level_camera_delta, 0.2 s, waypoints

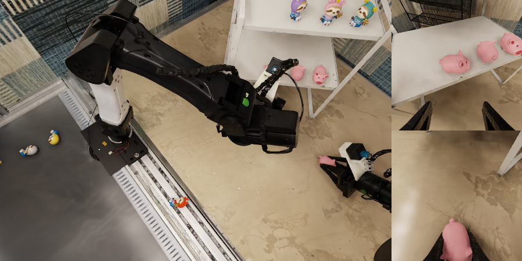R 379 684 218, -53 52 66, 78 0 63, 29. L 169 521 347, 43 45 78, 88 1 -48, 60. Camera 700, 0 91 42, 100 0 0

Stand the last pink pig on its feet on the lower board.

R500480500500500500495 L470510470498507503501
